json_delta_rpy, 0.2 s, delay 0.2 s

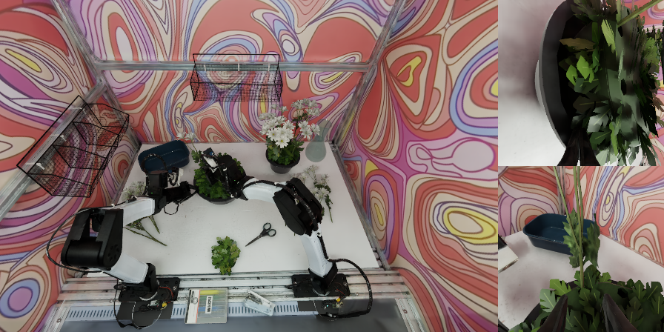R 440 126 160, 68 66 -31, 70 -71 4, 31. L 364 175 90, 55 -64 -54, -5 -67 74, 4. Camera -145 -34 857, 64 -2 -77, -2 -100 1

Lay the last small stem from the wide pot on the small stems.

{"right": {"position": {"x": 5.0, "y": 5.7, "z": -3.0}, "rotation": {"roll": -0.1, "pitch": 0.2, "yaw": -0.1}, "grip": 0.33}, "left": {"grip": 0.03}}
